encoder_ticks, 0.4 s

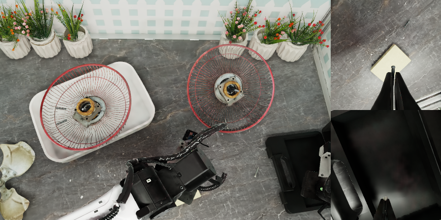R joints -29 74 36 -29 -5 -13, 239 -420 51, 37 -11 -92, -26 -97 1, 2. L joints -62 103 84 -44 -12 -30, 245 -58 145, 39 -26 -88, -47 -88 5, 3. Camera 72 1 867, 43 -3 -90, -2 -100 2
1717,2890,2454,1713,1991,1896,2,1347,3219,3003,1543,1916,1710,3

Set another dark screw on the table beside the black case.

1689,2927,2402,1820,1966,1859,0,1276,3347,3127,1544,1869,1687,0
